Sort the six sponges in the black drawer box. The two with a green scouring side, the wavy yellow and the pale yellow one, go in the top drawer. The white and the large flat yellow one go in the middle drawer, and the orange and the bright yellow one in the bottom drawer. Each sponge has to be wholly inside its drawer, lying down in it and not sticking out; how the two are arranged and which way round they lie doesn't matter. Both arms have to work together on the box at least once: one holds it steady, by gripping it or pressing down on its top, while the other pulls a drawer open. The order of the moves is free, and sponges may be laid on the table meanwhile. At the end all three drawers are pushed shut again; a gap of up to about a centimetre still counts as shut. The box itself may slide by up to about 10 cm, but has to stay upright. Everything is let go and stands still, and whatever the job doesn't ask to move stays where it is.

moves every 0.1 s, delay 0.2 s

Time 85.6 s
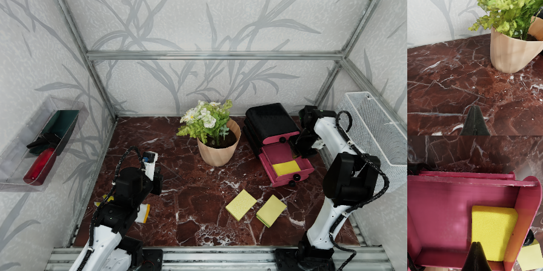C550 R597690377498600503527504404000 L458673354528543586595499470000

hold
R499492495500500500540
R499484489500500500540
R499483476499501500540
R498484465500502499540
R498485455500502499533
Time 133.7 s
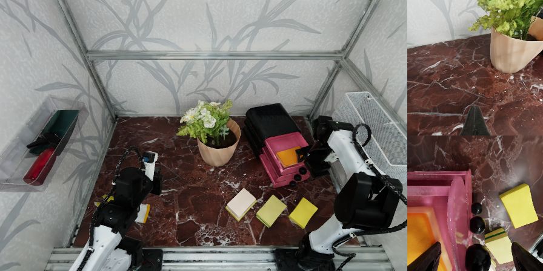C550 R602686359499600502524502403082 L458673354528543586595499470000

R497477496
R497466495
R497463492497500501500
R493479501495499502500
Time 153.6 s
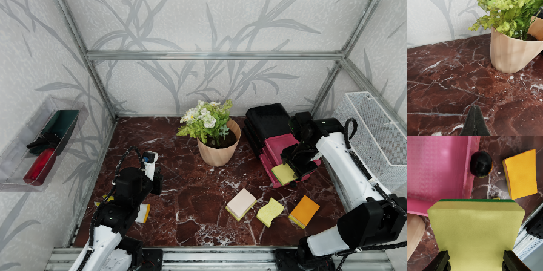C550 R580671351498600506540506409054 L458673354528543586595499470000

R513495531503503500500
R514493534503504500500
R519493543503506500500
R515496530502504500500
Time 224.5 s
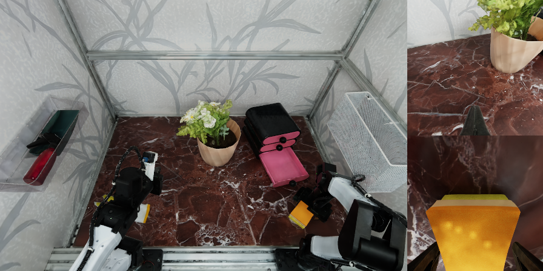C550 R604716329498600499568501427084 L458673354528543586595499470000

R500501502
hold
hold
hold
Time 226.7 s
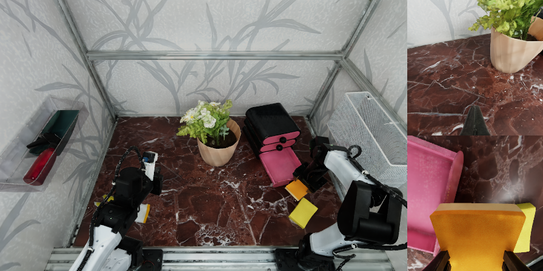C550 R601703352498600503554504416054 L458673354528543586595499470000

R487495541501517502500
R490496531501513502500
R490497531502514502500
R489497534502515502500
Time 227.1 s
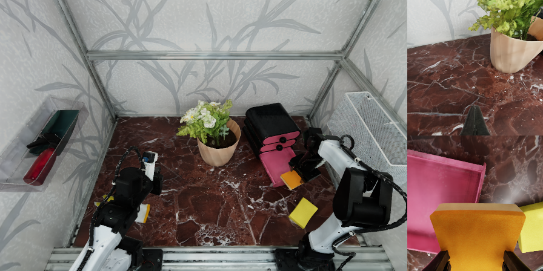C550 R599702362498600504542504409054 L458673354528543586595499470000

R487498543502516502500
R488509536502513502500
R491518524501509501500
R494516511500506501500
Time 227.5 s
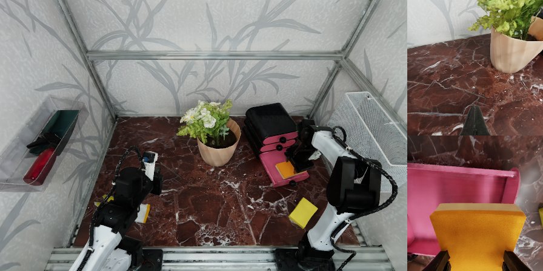C550 R596703373497600506531507405054 L458673354528543586595499470000

R495517508501504501500
R496517505
R496519502
R496519501
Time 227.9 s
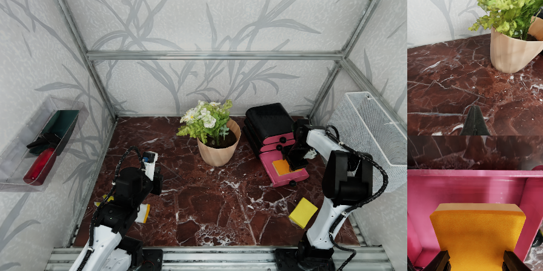C550 R595708377497600507525507403054 L458673354528543586595499470000

R496514502
R496511502
R496510502
R496512500
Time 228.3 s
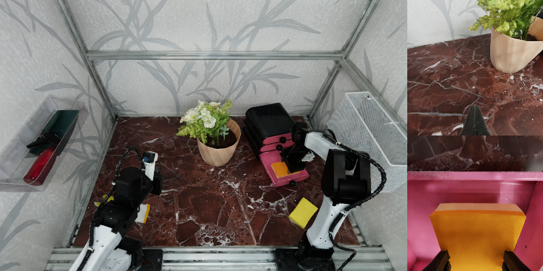C550 R595712377497600507525507403054 L458673354528543586595499470000

R496513499
R496514499
R496511500
R496507500
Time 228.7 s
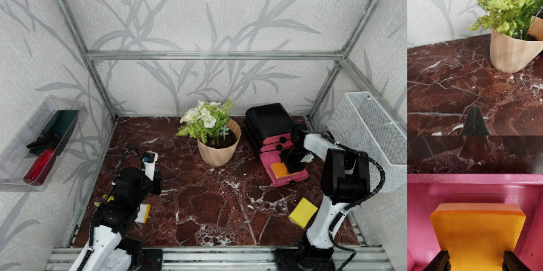C550 R595715378497600507525508403054 L458673354528543586595499470000

R496504500
R496503499
R496503498
R496503498
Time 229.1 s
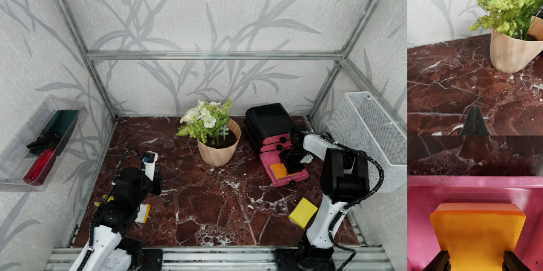C550 R595716378497600508524508403054 L458673354528543586595499470000

R496504498
R497503499
R498502499
hold
hold
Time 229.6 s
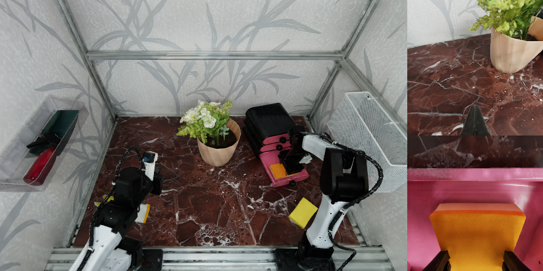C550 R594717378497600507524508403054 L458673354528543586595499470000

hold
hold
R500499500500499499523
R500499500500499499523
R501499500500500500513
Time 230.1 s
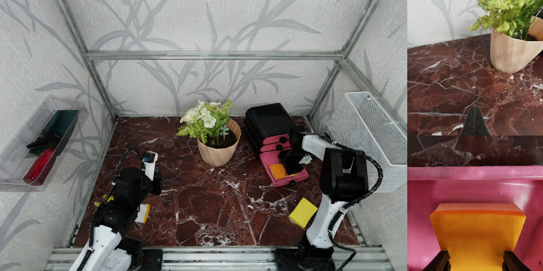C550 R594717377496600507524507403058 L458673354528543586595499470000

hold
R502500500
hold
R501494502504500500500
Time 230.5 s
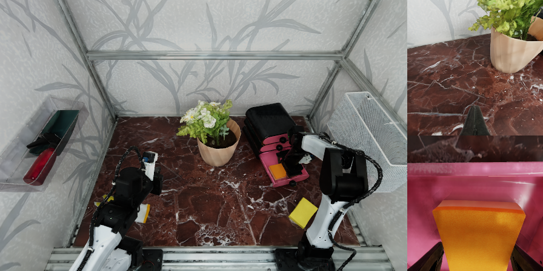C550 R594717377496600507524507403076 L458673354528543586595499470000

R500489503508500501500
R499486507515500503500
R498480513523500505500
R497482518526499506500
R498484523527500506500
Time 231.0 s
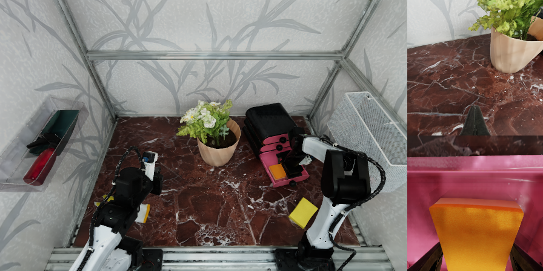C550 R593717376495599512524513404076 L458673354528543586595499470000

R499487522523499505500
R499489519517499504500
R500489515512499503500
R501491512508499501500
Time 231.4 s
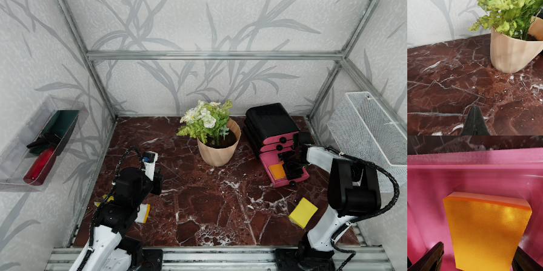C550 R592715379490595531522532408076 L458673354528543586595499470000

R501492508506499501500
R502492506505499500500
R502492506505499500500
R502493505504499500500
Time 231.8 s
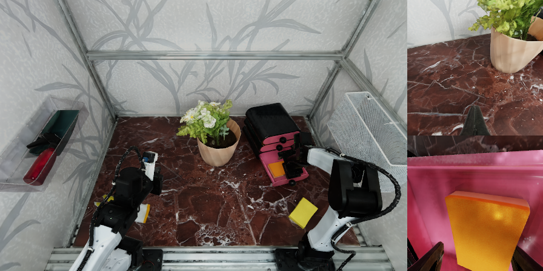C550 R592715380489593535522537410076 L458673354528543586595499470000

R501493504503500500500
R501494503
R500495502
R500497501
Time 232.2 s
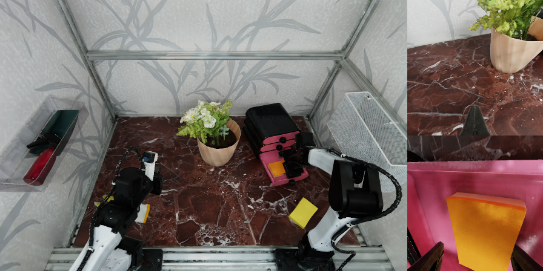C550 R593714381489592537522539411076 L458673354528543586595499470000

hold
hold
hold
R500504500504500501460
R500508500508500502460
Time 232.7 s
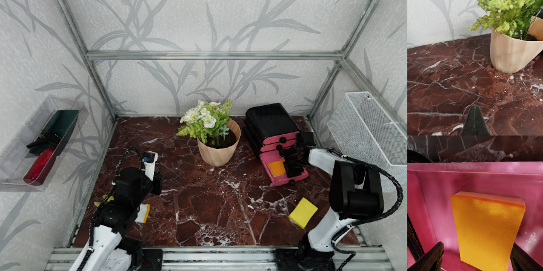C550 R593713382489592538522540411076 L458673354528543586595499470000

R498506507509500502479
R496501517509500502500
R495495528509500501500
R493497529508500502500
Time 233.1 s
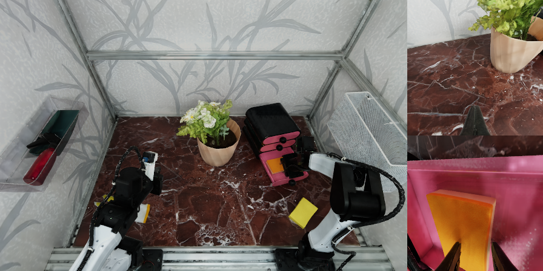C550 R593715381488590542521544413037 L458673354528543586595499470000

R493499530507500502500
R491501530506500502500
R492502523504500502500
R494502516
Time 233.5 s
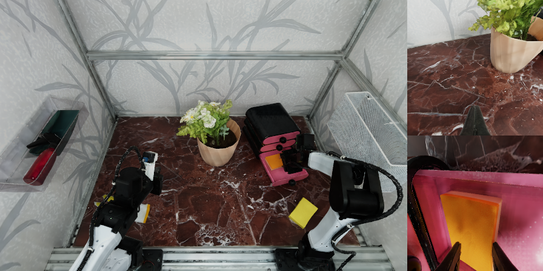C550 R593713387487586550521551417036 L458673354528543586595499470000

R498492502499501501500
R500482492497501500500
R503472478492500499500
R507463468489500498500
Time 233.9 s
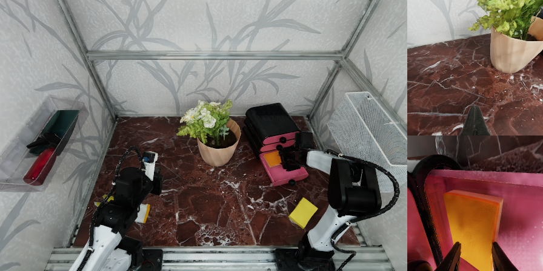C550 R592713390487585551521553418036 L458673354528543586595499470000

R508466462486499497500
R511476455483499496500
R509490456482498495500
R509498452482494494500
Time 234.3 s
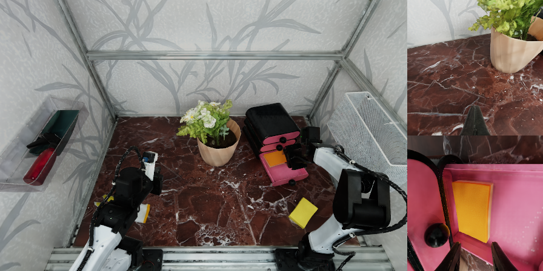C550 R593701383487588546522548415036 L458673354528543586595499470000

R510500451484489494500
R510500455487488494500
R510503452487486493500
R508508448486484493500
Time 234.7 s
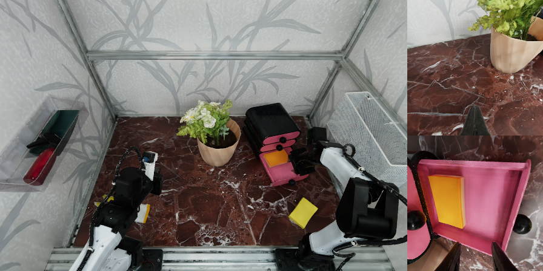C550 R596698371489594533528535411036 L458673354528543586595499470000

R508511449486485494500
R509512449486485494500
R509513449486484493500
R508513452486484494500
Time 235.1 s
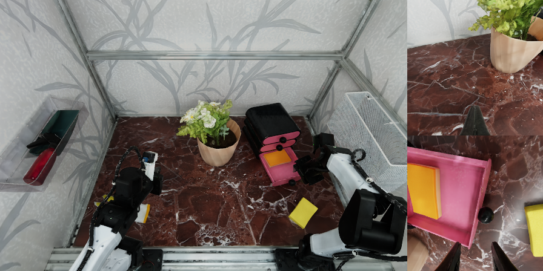C550 R598698358490597524541526413036 L458673354528543586595499470000

R508514451486484494500
R508514453487485494500
R507514455487486494500
R506510465489488495500
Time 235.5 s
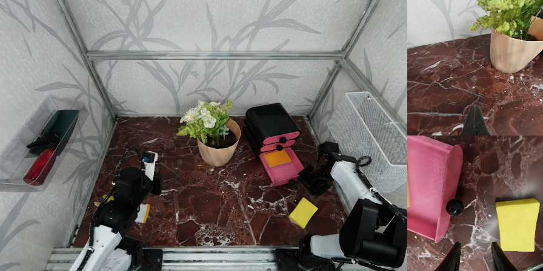C550 R601701346493599515554516418036 L458673354528543586595499470000

R505512473491491496500
R504515478492493497500
R503516480493494498500
R503514485494496498500
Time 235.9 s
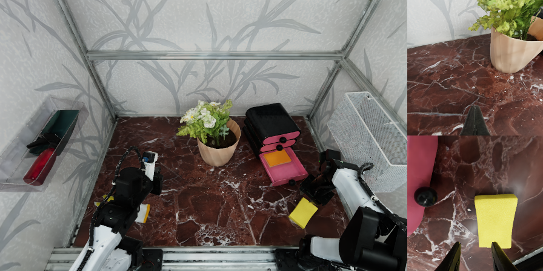C550 R602704337496600507563508423036 L458673354528543586595499470000

R504511489496497498500
R503510491496497498500
R503510490496497498500
R503510490496497498500
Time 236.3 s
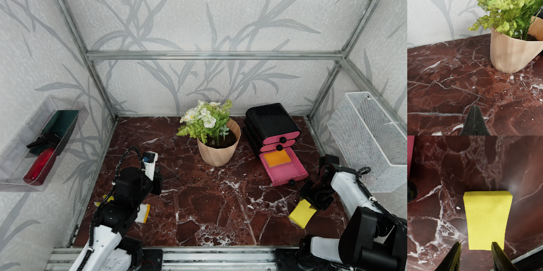C550 R603707333497600504566505425036 L458673354528543586595499470000

R502510490496498499500
R502507492497499499500
R502505494497499499500
R501503495497500499500
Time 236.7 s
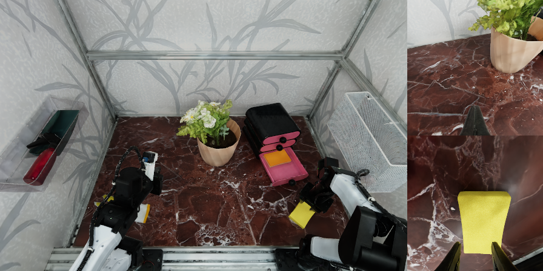C550 R603710332498600503568503427036 L458673354528543586595499470000

R501503494497500499500
R501503494496500499500
R501503494496500499500
R500503494497500500500
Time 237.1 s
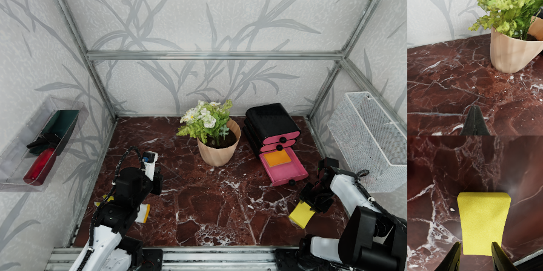C550 R603710332498600503569503427036 L458673354528543586595499470000

R499503495497500500500
R499503495
R499502496
R499501497
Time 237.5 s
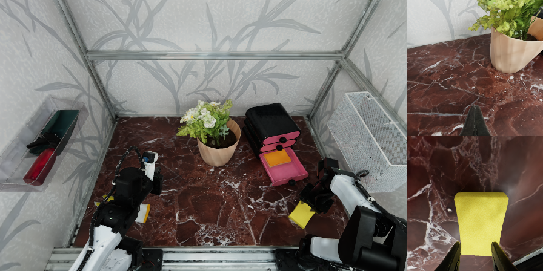C550 R604710331499600502569502427036 L458673354528543586595499470000

R499501498
hold
hold
hold
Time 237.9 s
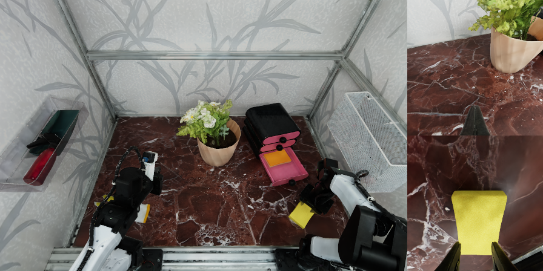C550 R603711331499600500569501427036 L458673354528543586595499470000

hold
R500503500500500500540
R501505499500500500540
R501508499500500500528
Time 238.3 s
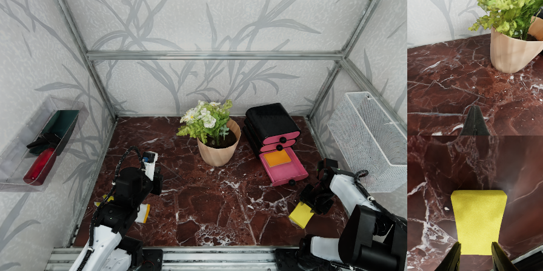C550 R603711330499600500569501427046 L458673354528543586595499470000

R502509501501500500508
R503509502
R504509503
R503511504
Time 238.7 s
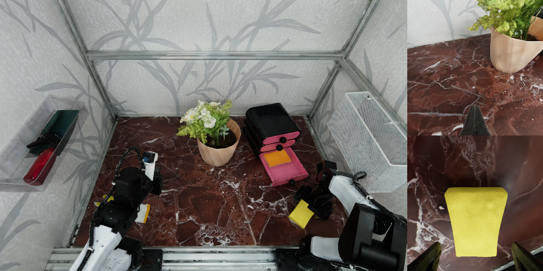C550 R603713329498600498568500427082 L458673354528543586595499470000

R503512505
R503512506
R503507507503500499500
R503506507504500499500
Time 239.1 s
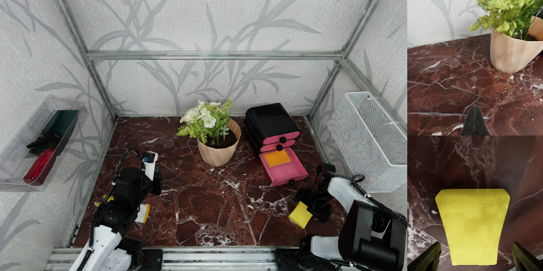C550 R603717328498600497568499427082 L458673354528543586595499470000

R503507507504500499500
R502509505
R502509505
R503507506
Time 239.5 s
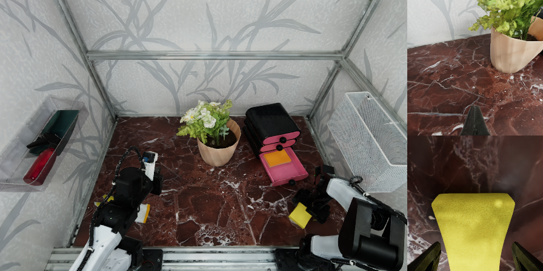C550 R603719328498600498568500427082 L458673354528543586595499470000

R503504506
R503501506
R502500505
R502500504
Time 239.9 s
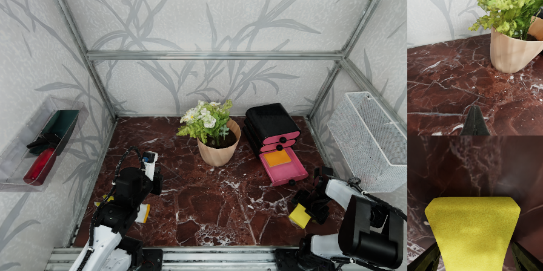C550 R603721328498600498568500427083 L458673354528543586595499470000

R502500504
R501500503
R501500503
hold
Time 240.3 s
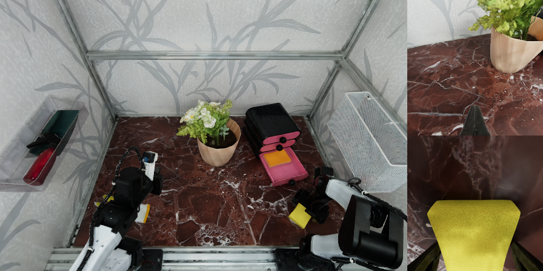C550 R604721329499600500568501427083 L458673354528543586595499470000

hold
hold
hold
R499500500499500501467
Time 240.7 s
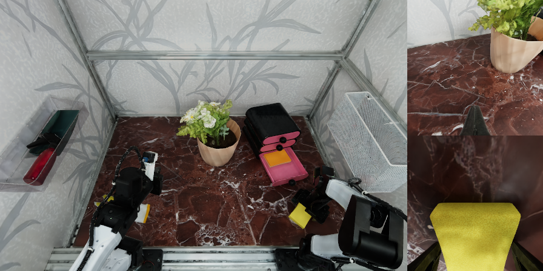C550 R604721330499600501568501427083 L458673354528543586595499470000

R499500500499500501467
R499500500500500501483
hold
hold
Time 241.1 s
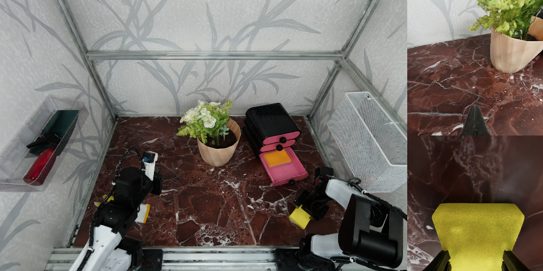C550 R604722329499600500568501427053 L458673354528543586595499470000

hold
R500485502500501500500
R499471504
R497454518501507500500
R494445530502513500500
R490454535500516500500
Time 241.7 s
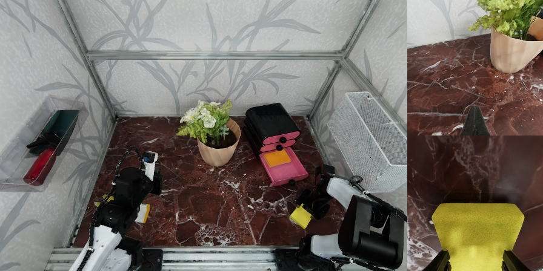C550 R604717330499600499568501427053 L458673354528543586595499470000

R487468531498518502500
R487482525495518503500
R488490528496519502500
R489493535498518501500
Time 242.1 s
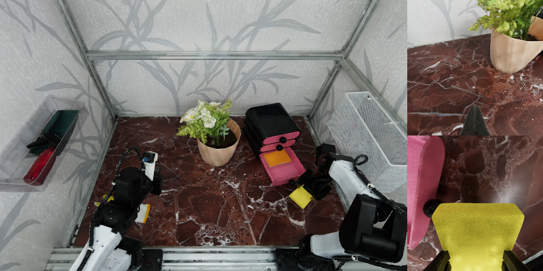C550 R603703344499600505559504420053 L458673354528543586595499470000

R489496537499517501500
R489498539499517501500
R489498541500517500500
R489498540500516500500
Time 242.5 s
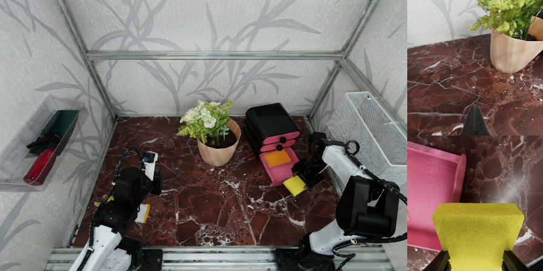C550 R600701355498600502547503412053 L458673354528543586595499470000

R489502540500516500500
R490507540500517500500
R491508530499514500500
R493516518499510500500
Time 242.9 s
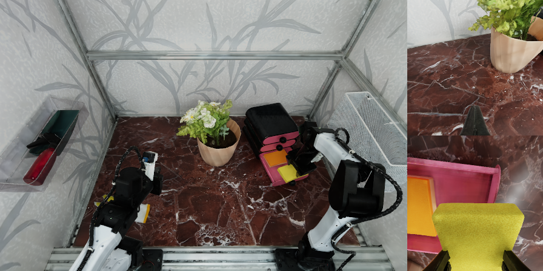C550 R597701369497600504534504406053 L458673354528543586595499470000

R496521509500506500500
R497518506501504500500
R497522503
R497523502
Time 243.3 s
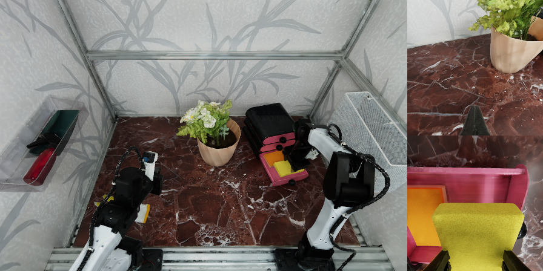C550 R596705375497600503526504403053 L458673354528543586595499470000

R498523502
R498521501
R498516501
R498514502
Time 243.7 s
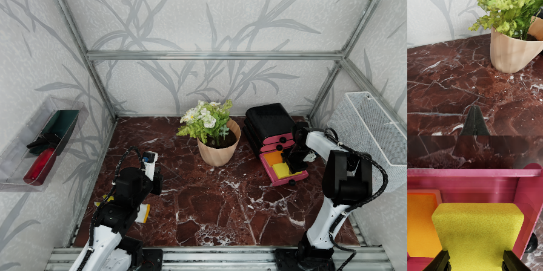C550 R596711375497600504525504403053 L458673354528543586595499470000

R498514503
R497515503
R497516501
R497514500
